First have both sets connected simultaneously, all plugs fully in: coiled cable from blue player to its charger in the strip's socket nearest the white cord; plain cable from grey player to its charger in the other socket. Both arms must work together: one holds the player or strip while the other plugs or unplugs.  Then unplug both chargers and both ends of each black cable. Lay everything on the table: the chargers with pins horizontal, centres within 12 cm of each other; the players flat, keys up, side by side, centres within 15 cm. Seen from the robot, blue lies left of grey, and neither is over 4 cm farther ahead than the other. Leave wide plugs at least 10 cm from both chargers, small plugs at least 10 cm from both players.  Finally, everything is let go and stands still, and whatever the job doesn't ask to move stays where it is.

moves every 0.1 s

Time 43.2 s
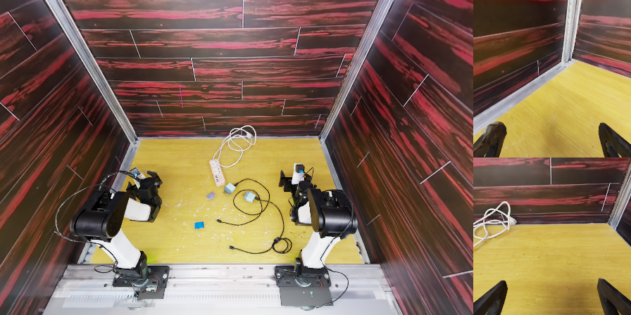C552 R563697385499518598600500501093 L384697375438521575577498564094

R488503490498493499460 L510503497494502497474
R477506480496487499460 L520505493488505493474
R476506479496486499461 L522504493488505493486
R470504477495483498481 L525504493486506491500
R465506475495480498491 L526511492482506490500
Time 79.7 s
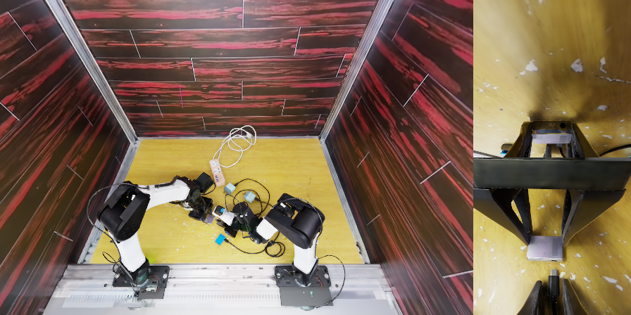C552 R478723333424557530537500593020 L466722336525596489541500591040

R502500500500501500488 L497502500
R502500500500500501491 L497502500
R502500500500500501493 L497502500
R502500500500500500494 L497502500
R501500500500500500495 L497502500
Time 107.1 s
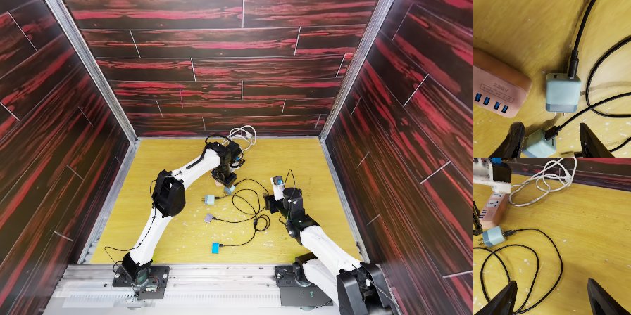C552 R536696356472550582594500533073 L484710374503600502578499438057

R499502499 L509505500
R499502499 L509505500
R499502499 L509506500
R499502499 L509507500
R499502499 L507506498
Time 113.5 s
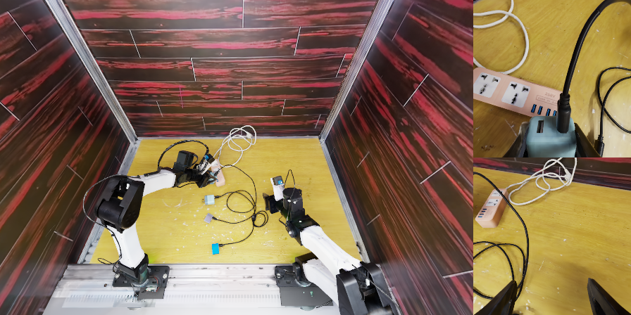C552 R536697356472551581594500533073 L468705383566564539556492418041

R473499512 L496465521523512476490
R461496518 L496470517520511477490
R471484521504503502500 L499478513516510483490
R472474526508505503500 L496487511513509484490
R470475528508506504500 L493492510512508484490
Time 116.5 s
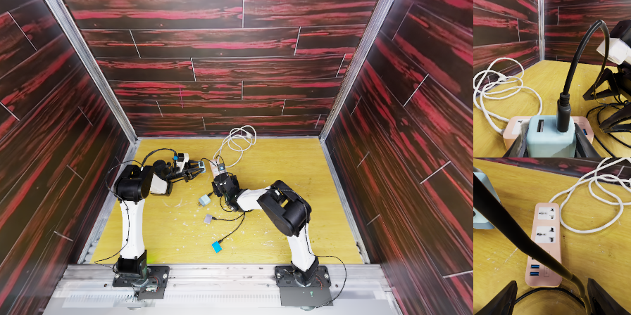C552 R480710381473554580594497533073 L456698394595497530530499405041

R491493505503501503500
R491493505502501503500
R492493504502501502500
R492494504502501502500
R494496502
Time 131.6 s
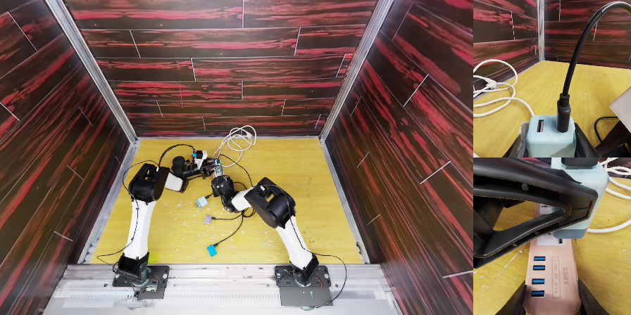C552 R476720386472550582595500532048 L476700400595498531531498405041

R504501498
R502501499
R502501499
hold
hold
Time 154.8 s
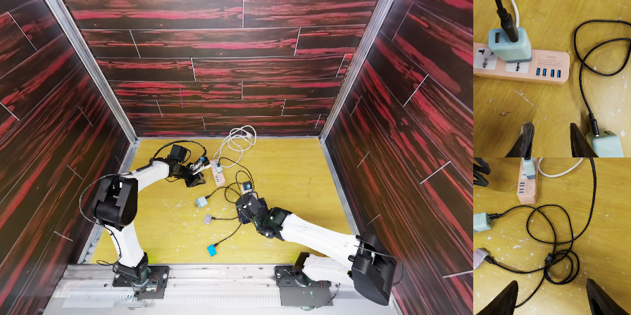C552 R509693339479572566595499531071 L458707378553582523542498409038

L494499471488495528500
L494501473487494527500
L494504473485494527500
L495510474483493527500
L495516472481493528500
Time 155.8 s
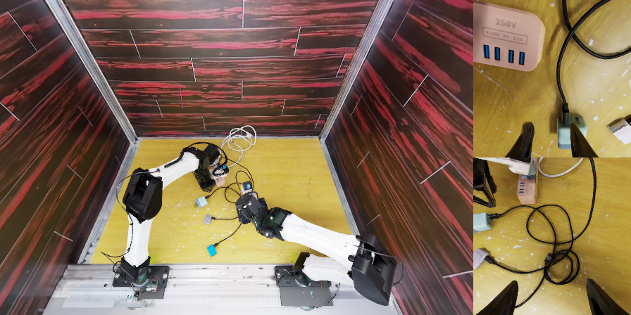C552 R509693339479572566595499531071 L463711369503600502551500414038

L491502480490497514500
L495503481490497515500
L497504479489498515500
L495503479490498514500
L491501481492498511500
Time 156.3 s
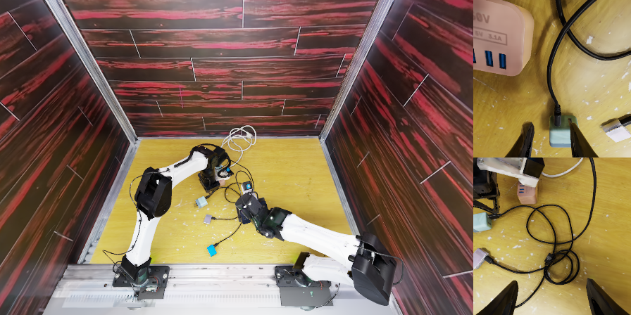C552 R509693339479572566595499531071 L465713367492600495553501415038

L489498484493499508500
L490496486495499506500
L491497488495500505500
L492497489496500505500
L494497490496500504500
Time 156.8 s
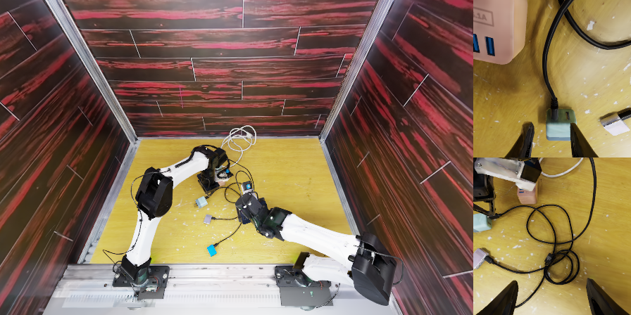C552 R509693339479572566595499531071 L463713365487599492554500416038

L496498493497500503500
L498499495
L500500497
hold
hold
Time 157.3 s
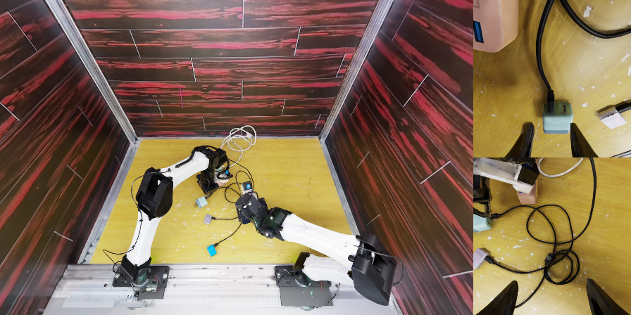C552 R509693339479572566595499531071 L462712363485598490554500416038

hold
hold
L500509501500500500490
L501515501500501500490
L501519502500501500495
L500519501
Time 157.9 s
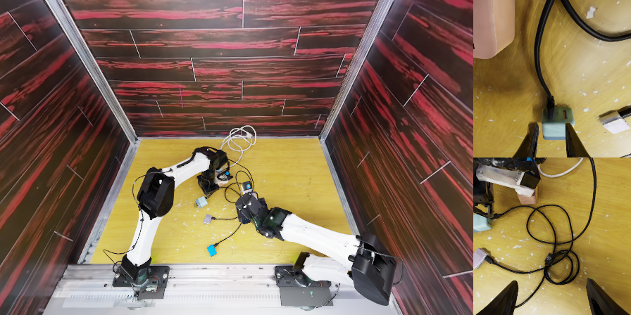C552 R509693339479572566595499531071 L462715363485598489554499416029

L500517501
L501515501
L501514502
L501514501
L500515500
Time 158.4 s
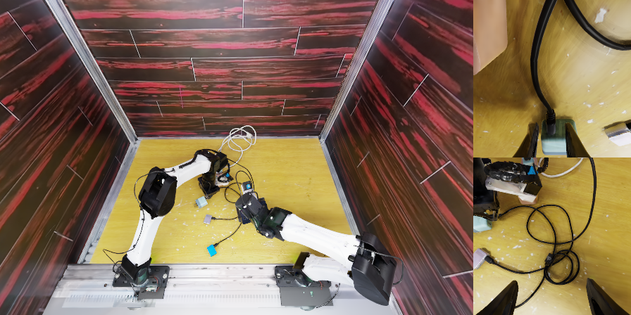C552 R509693339479572566595499531071 L462719363485598490554499416029

L500515500
L500512500
L500509500
L500506500
L500505500
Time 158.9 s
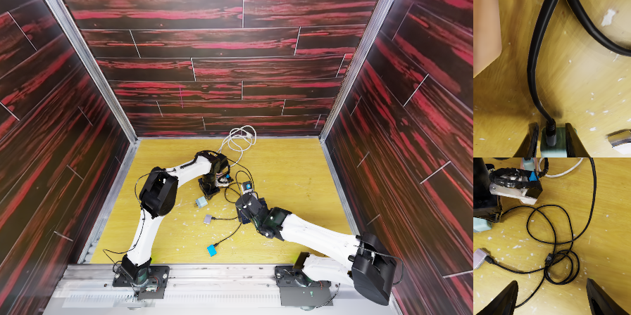C552 R509693339479572566595499531071 L462721363485598490554499416029

L499505499
L499505499
L499504499
hold
hold
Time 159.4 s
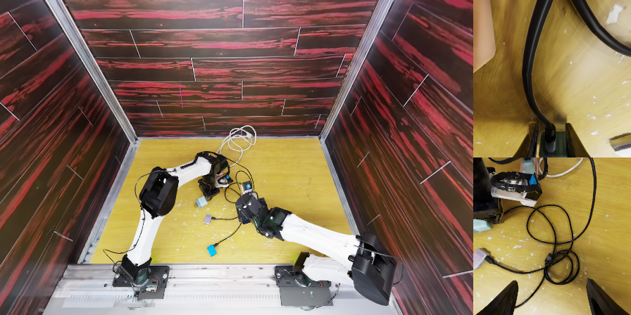C552 R509693339479572566595499531071 L462722363485598490554500416029

hold
hold
hold
hold
L500500500500500500472
L500501500500500500472
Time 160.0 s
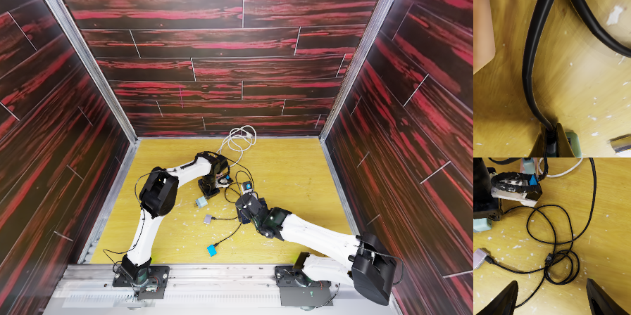C552 R509693339479572566595499531071 L462722363485598490554500416010

L499486499503500495490
L498471498506500490493
L496460501509500485493
L498449508512500481493
L499451520515501476493
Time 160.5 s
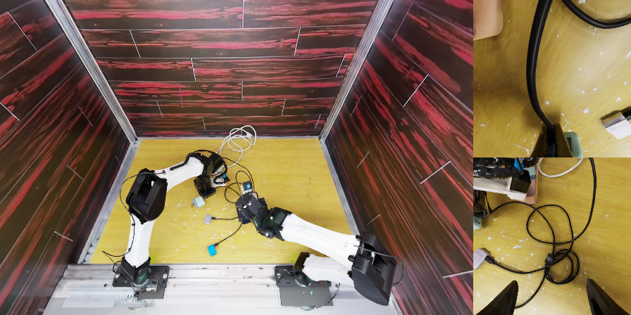C552 R509693339479572566595499531071 L460714361495600496552499415009

L497460526515502475493
L496469529514503474493
L498473532514505473493
L500471534516506472493
L501467535517506471493
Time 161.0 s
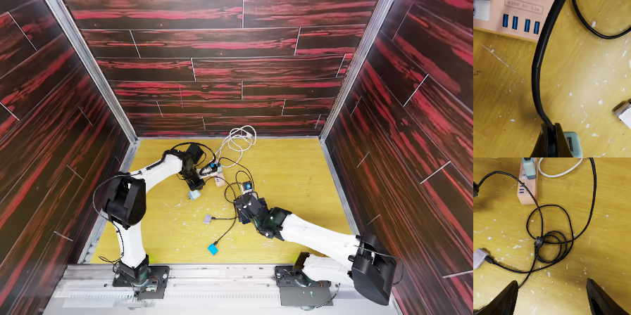C552 R509693339479572566595499531071 L454708369521598507551496414009

L503463536519507470493
L503461537520507469493
L504461537520507469493
L505461537520507469493
L507462537520508469493
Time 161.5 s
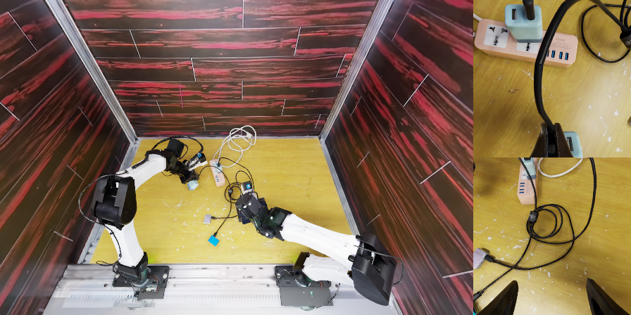C552 R509693339479572566595499531071 L451702380549585520547494412009

L507463537521508469493
L508467538520508469493
L509473538518508469493
L510480539516508469493
L510482539516508469493
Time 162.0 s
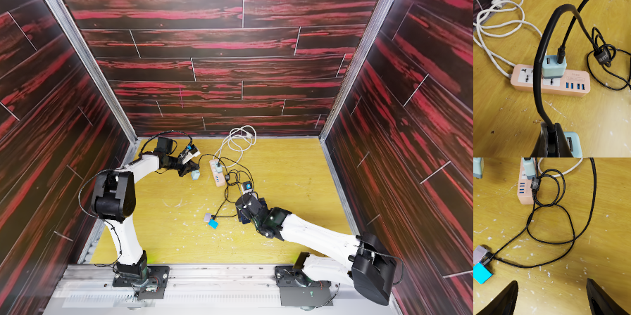C552 R509693339479572566595499531071 L451699392573562529541494409009

L509478538516507470493
L508474535516506472493
L507471530515506475493
L505470522513505481493
L503472519512505484493
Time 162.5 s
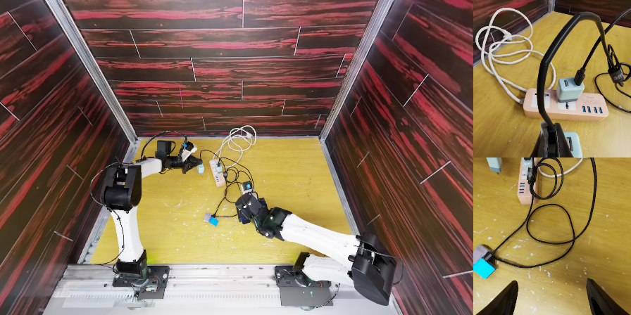C552 R509693339479572566595499531071 L454700401586540531537493407009

L501473517511505485493
L500477517510504486493
L498479517510504487493
L498477517510504488493
L498476517510504488493
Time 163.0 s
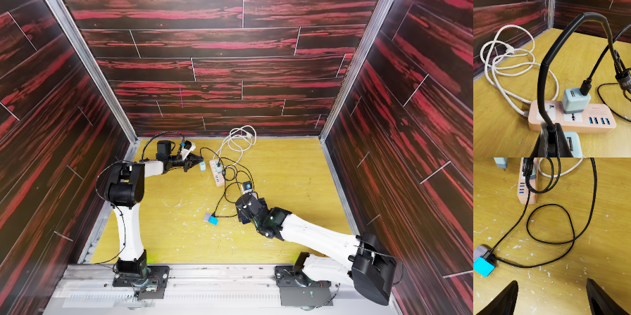C552 R509693339479572566595499531071 L455699405591528531534492406009

L498476515510503490493
L497476512509503492493
L497477509509503494493
L496478507508503496493
L496481507507502496493
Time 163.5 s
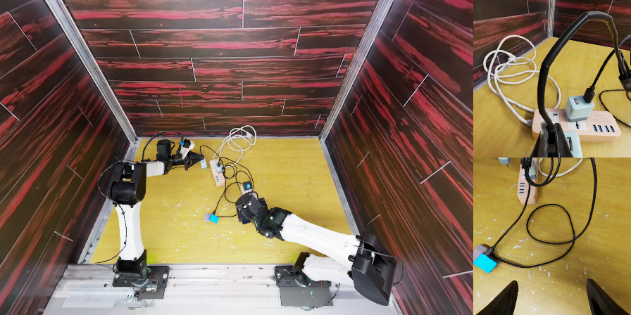C552 R509693339479572566595499531071 L455697407593522531533493406009

L495483507507502497493
L496486505506502498493
L498491503504501499493
L500496501
hold
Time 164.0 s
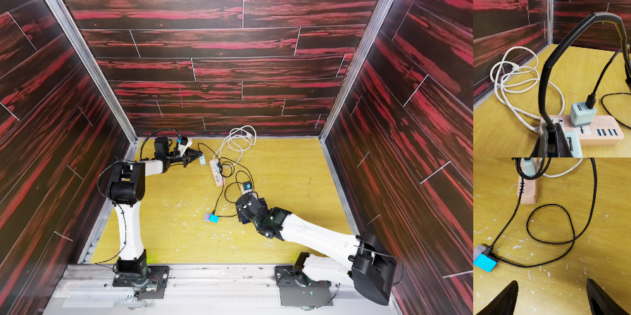C552 R509693339479572566595499531071 L454693409594517531531498405009

hold
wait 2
R496510511504498501500
R492520522508495503500
R489528530511493504500
R483524536513492506500
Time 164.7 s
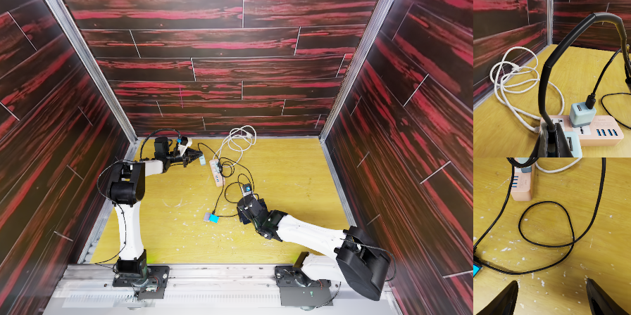C552 R510703344479570568594496533071 L454693409594517531531498405009

R474514540515490509500
R470506540516490511500
R468501542515492511500
R466498542513494510500
R469494537511496509500
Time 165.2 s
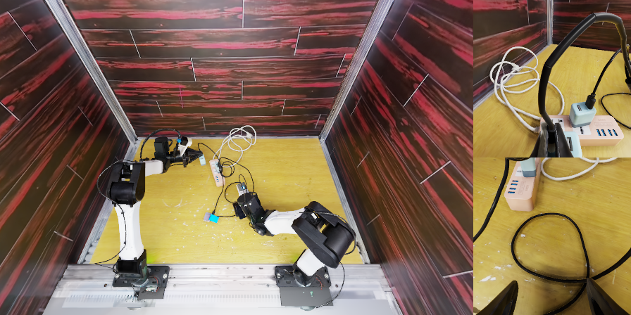C552 R504714357472562573592495538071 L454693409594517531531498405009

R465488540511497509500
R464487542511498509500
R469489536509499507500
R471493532507501506500
R471493530505503505500
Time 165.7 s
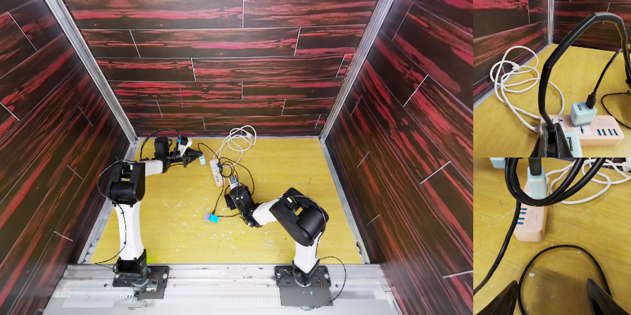C552 R493715369469554578592497538071 L454693409593518531532497405009

R468493533505505504500
R468494532504506503500
R471497526502505502500
R476501522500504501500
R482505520499503501500
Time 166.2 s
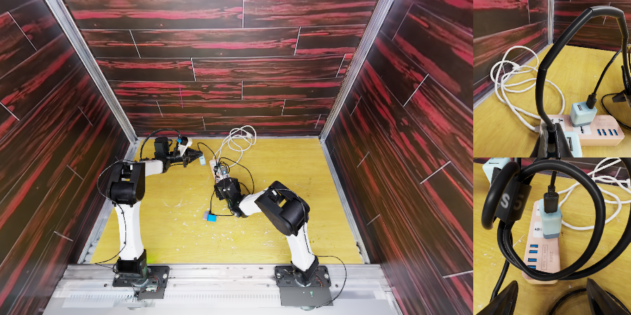C552 R481713380472549582594498533071 L454693409593518531532497405009

R485506518
R489506512
R491506511
R493506511
R494506510
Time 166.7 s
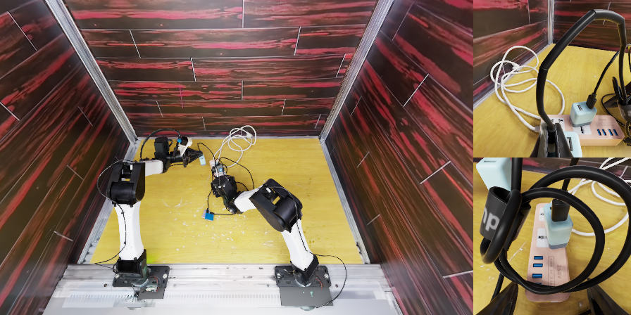C552 R478715384473550582595498532071 L454693409593518531532497405009

R495506510
R496506510
R495506510
R496507509
R496508508
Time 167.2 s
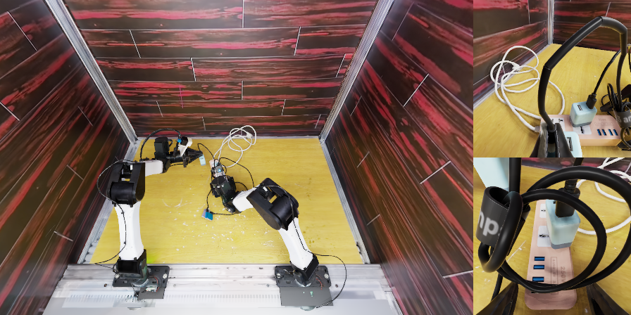C552 R477718385474551582595497532071 L454693409593518531532497405009

R496505508
R496502508
R496498508
R496496508502500503500
R496497508501500503500
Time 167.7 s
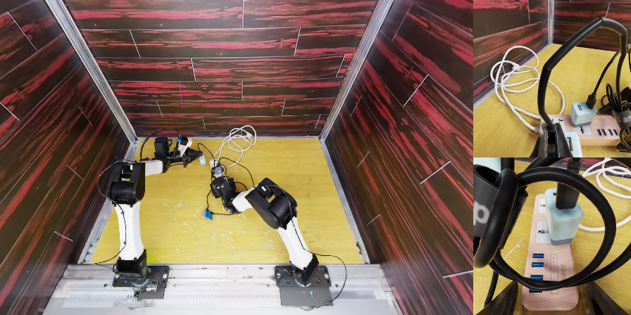C552 R477720385474551582595497532071 L454693409593518531532497405009

R496497507
R497498506
R497499503
R497500501
R498501499
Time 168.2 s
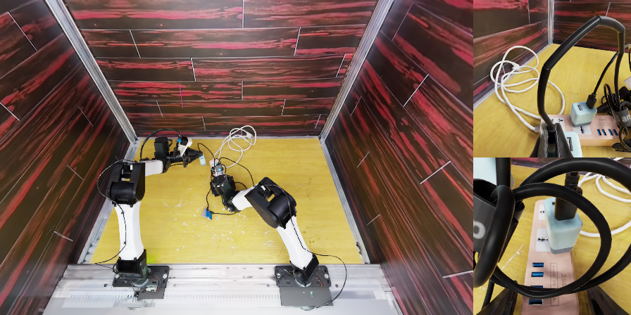C552 R476719387473550582595498532071 L454693409593518531532497405009

hold
hold
hold
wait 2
R500501500500500499460
R501500500500500499460
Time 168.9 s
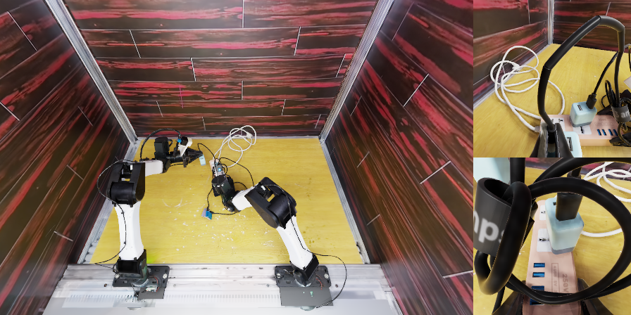C552 R476719387472550582595499532050 L454693409593518531532497405009

R501500500500500499460
R501500500500500499460
R501500500500500499460
R501501500500500499460
L508501502
L517501504
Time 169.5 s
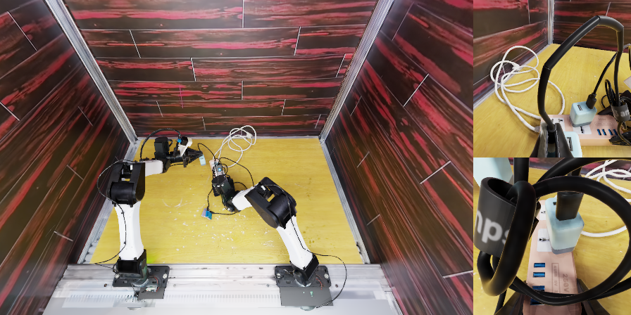C552 R476719387472550582595499532048 L454693409593518531532497405009

L522501508
L528501509
L529500509
L524500509
L517499509
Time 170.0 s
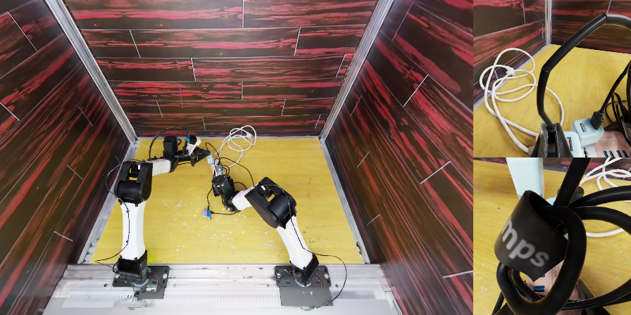C552 R476719387472550582595499532048 L464694411594518530530498405009

L513500508
L512501508
L510501506
L510501505
L511501504
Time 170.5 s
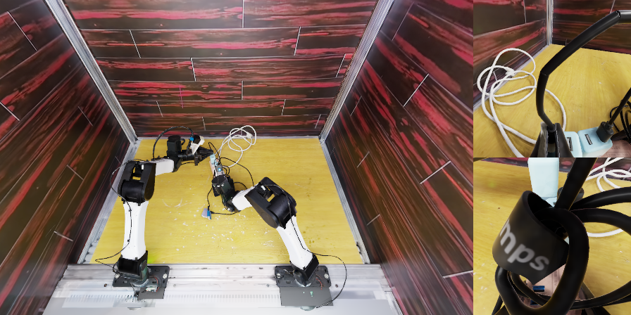C552 R476719387472550582595499532048 L467695413593519530531497405009

L509500505
L508501504
L507502504
L505503503
L504504503
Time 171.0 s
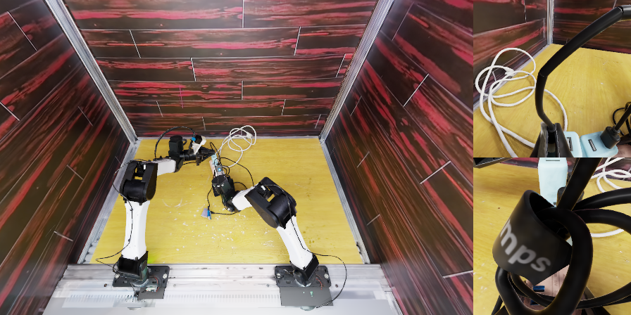C552 R476719387472550582595499532049 L469696414593519531532497405009

L504503502
L504501502
L504500501
L504499501
L504499501
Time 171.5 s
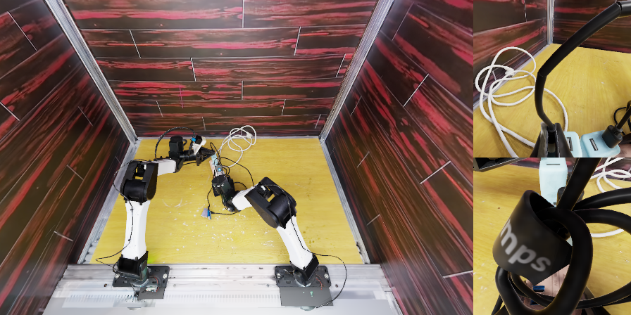C552 R476719387473550582595499532049 L469697414593519531532497405009

L504499501
L503500501
L502501501
hold
hold
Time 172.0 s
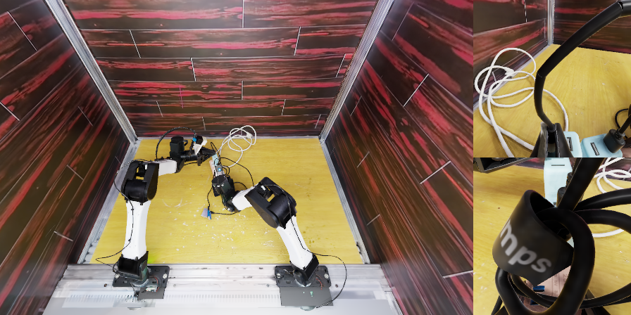C552 R476719387473550582595499532049 L470697414593518531532497405009

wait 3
R499500499
hold
R498500499 L500501500
L500502500
R499500499 L500503500
R498500499 L500504500
R498500499 L500504500
L500503499
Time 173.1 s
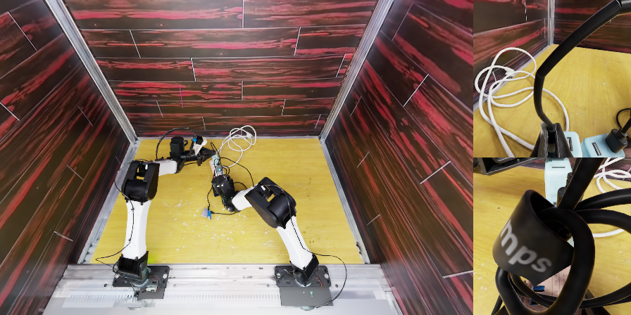C552 R476719387473550582595498532049 L470697414593518532532498405009

R498500499 L500504499
R498500499 L500505499
R498500499 L500506499
R498500499 L500507499
L499508499
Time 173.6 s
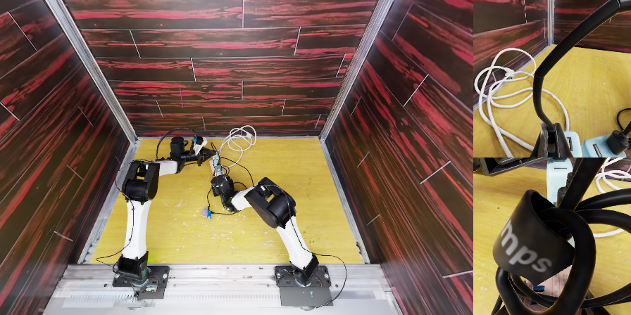C552 R476719387474550582595498532049 L470697414593517531532499405009

L499508499
L498508499
L498507500
L498506500
L498504500
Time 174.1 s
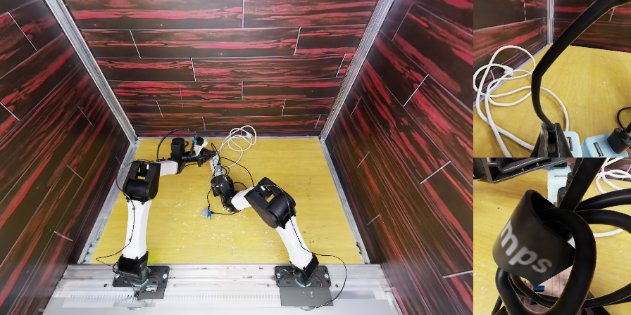C552 R476719387474550582595498531049 L470699414593518531532498405009

L498503500
L498503500
L498503500
L498502500
L498502499
L498502499
L498502499
L499502499
L499502499
L499502499
L499502499
L500502499
L500502499
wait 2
L500506499498500500493
L500510499497500500493
L499515498495500501493
L499519498494499501493
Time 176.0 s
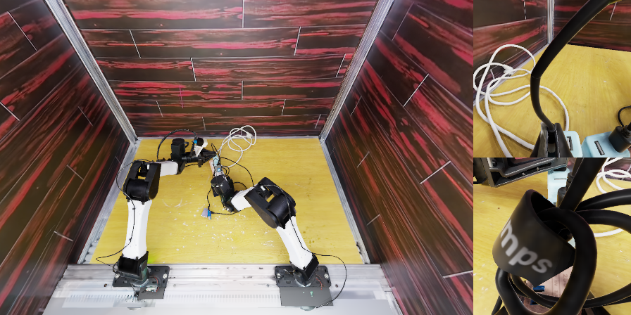C552 R476719387474550582595499531049 L470700414593518531532498405009

L499523498493499501493
L499527497492499502493
L498530497490498502493
L498535497488498502493
L497539497487498503493
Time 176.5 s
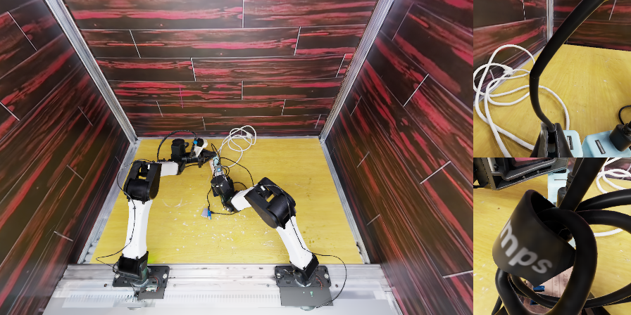C552 R476719387474550582595499531048 L470700414594517531531499405009

L497543496485497503493
L497546496484497503493
L497549496483497504493
L496550496482496504493
L496549495482496504493
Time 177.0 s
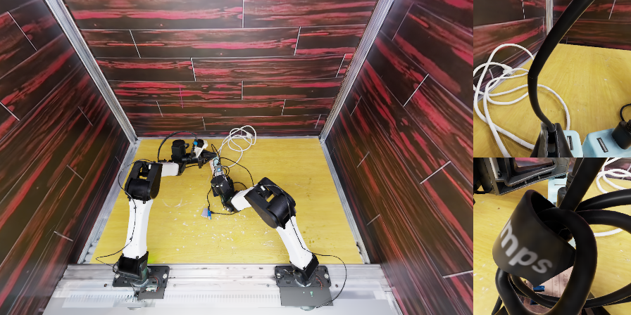C552 R476719387473550582595499531049 L470702414594516531531499405009

L495552495481496504493
L495555495480496505493
L495555495480496505493
L496555494480496505493
L495555495480495505493
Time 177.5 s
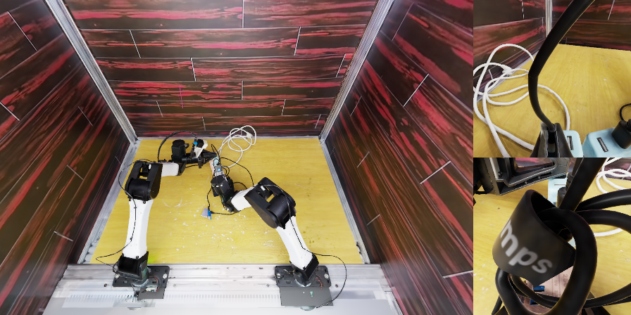C552 R476719387473550582595499531048 L470702414594516530531499405009

L495555495480495505493
L495555495480495505493
L495555495480495505493
L495555495480495505493
L495555495480495505493
L495555495480495505493
L494555495480495505493
L495555495480495505493
L495555495480495505493
L495555495480495505493
L494555495480495505493
L500500500500500500493
hold
L500503500
L499504501
L499504501
L499504501497498501493
L499503501497497502493
L499501501497498502518
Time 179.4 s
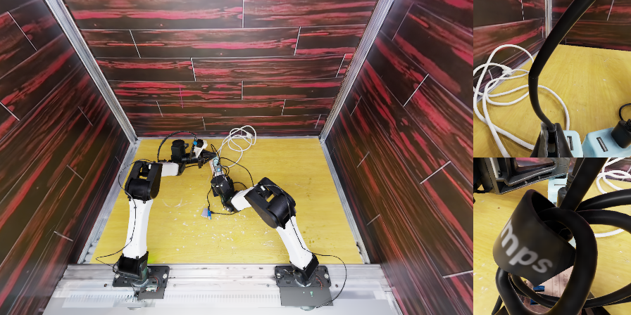C552 R476719387474550582595498532048 L470702414594516530530499405010

L499500501497498502518
L500500500497498502514
L500499499497499501500
L500499499497500501500
L501499498497500501500
L501499498497500501500
L500499498497500501500
